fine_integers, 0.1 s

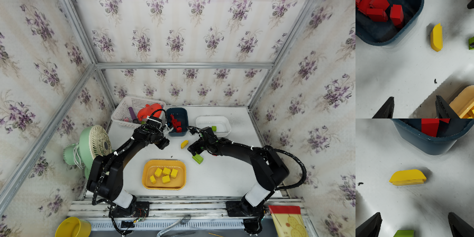R 341 -52 68, 43 46 -78, 65 -75 -9, 85. L 337 132 127, 35 -36 -87, -71 -70 0, 50. Camera -123 64 889, 64 -1 -77, -1 -100 1
34132,-5152,6814,-25448,-9054,-8512,8462,33724,13188,12677,26319,-11039,7072,5021

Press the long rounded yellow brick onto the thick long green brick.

34833,-3489,6559,-24935,-9721,-9705,8521,33724,13188,12677,26319,-11039,7072,5046
